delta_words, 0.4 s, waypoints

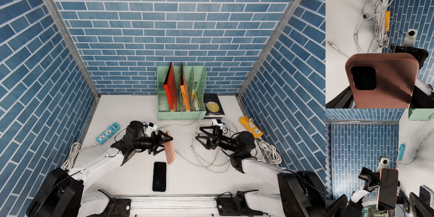R 187 590 334, -93 -2 37, -1 100 4, 90. L 27 626 301, 93 34 15, 32 -94 14, 74. Camera 801, 1 77 64, 100 -1 0

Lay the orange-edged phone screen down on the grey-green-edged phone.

R right 4 down 12 away 5 tipnear 3 cw 3 open 1 L left 26 down 72 near 63 tipnear 1 cw 2 tipleft 40 close 41
